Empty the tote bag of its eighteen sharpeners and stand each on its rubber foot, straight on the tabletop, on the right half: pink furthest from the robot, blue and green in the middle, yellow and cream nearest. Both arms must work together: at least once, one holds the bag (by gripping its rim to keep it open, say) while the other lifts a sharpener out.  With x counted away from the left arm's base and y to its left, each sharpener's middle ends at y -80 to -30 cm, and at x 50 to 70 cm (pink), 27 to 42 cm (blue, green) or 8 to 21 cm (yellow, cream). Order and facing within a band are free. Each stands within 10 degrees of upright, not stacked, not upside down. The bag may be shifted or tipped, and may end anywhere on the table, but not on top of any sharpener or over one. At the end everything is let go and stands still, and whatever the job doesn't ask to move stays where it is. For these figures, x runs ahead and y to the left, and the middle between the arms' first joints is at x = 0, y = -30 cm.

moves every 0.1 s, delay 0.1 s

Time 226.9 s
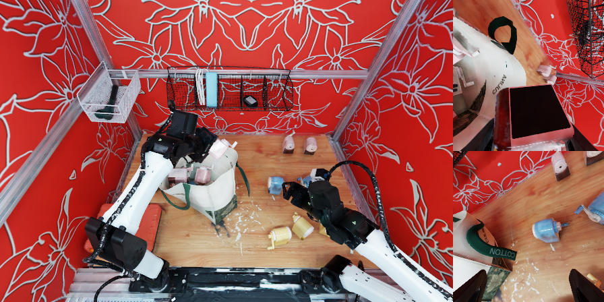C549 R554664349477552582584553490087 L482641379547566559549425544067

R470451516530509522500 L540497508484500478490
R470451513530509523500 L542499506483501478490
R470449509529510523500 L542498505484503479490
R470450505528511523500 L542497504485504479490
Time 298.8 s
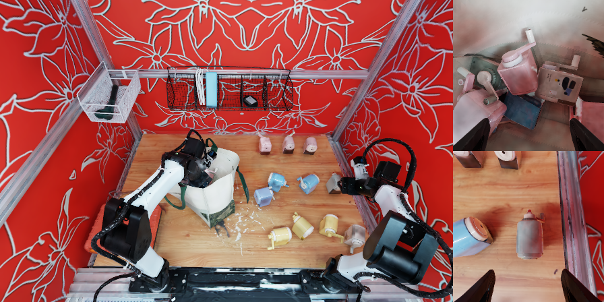C549 R622688368498578563600502500069 L465684371510592537574518436084

L501498500
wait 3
L498503505501502500494
L496507510502503500494
L495512514503503500500
L497518515502504500500
L501525513500504500500
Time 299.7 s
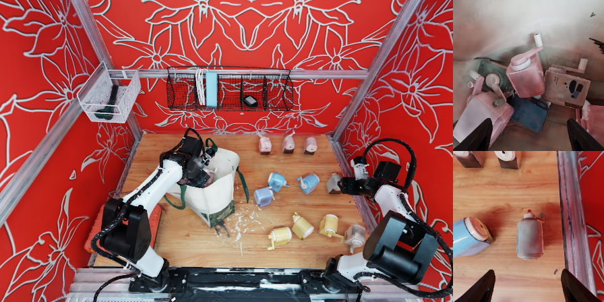C549 R622688368498578563600502500070 L463684374510591541574521436078

L503530512498503500500
L505534513497502500500
L505535513497502500500
L504529510497502500500
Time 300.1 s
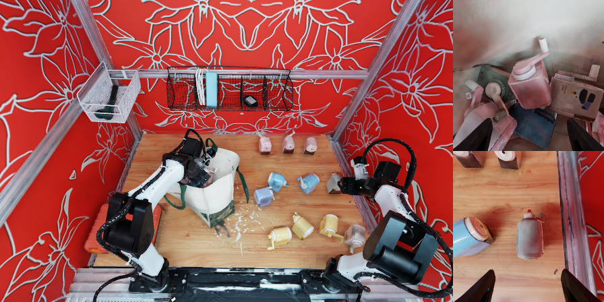C549 R622688368498578563600502500070 L464689378510590542573522435078

L503527508497502500500
L503525507
L503525506
L503525504497501500500
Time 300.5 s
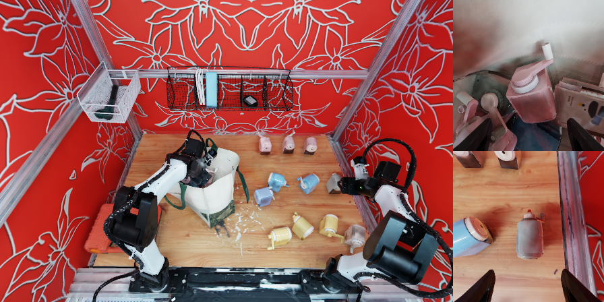C549 R622688368498578563600502500070 L465693381510590542573522435078

L502522502497501500500
L502521501497501500500
L502522501496501500500
L503525501496501500500
